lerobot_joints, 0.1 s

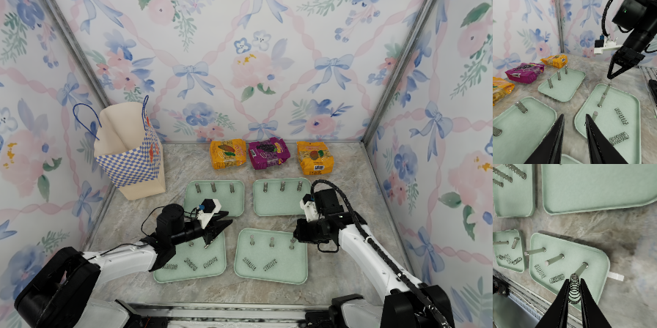R joints 9 68 42 -43 -20 13, 244 -209 97, 29 39 -87, 5 -92 -40, 16. L joints -33 84 29 38 30 9, 284 21 152, 42 -87 -26, -90 -44 1, 30. Camera -103 -56 878, 64 1 -76, -3 -100 -3
{"right_j1.pos": 8.7, "right_j2.pos": 68.1, "right_j3.pos": 42.5, "right_j4.pos": -42.6, "right_j5.pos": -19.7, "right_j6.pos": 12.7, "right_grip.pos": 18, "left_j1.pos": -33.0, "left_j2.pos": 83.5, "left_j3.pos": 29.3, "left_j4.pos": 37.5, "left_j5.pos": 29.5, "left_j6.pos": 8.6, "left_grip.pos": 32}

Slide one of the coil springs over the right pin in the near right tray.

{"right_j1.pos": 9.7, "right_j2.pos": 68.1, "right_j3.pos": 42.3, "right_j4.pos": -42.1, "right_j5.pos": -19.2, "right_j6.pos": -1.1, "right_grip.pos": 0, "left_j1.pos": -33.0, "left_j2.pos": 83.5, "left_j3.pos": 29.3, "left_j4.pos": 37.5, "left_j5.pos": 29.5, "left_j6.pos": 8.6, "left_grip.pos": 33}
